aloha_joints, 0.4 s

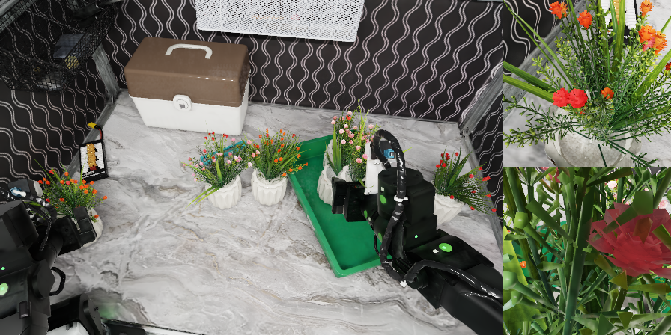R joints 29 59 38 -7 15 9, 321 -178 200, 87 18 -45, 20 -98 -2, 92. L joints 30 19 24 -40 0 0, 177 408 145, 70 41 -58, 51 -86 0, 99. Camera -75 -21 720, 61 9 -79, 14 -99 0
[0.530, 0.328, 0.411, -0.705, 0.006, -0.002, 0.99, 0.510, 1.024, 0.663, -0.127, 0.265, 0.162, 0.92]

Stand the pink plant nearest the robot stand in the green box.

[0.530, 0.328, 0.411, -0.705, 0.006, -0.002, 1.00, 0.218, 1.076, 0.639, -0.102, 0.044, 0.024, 0.50]
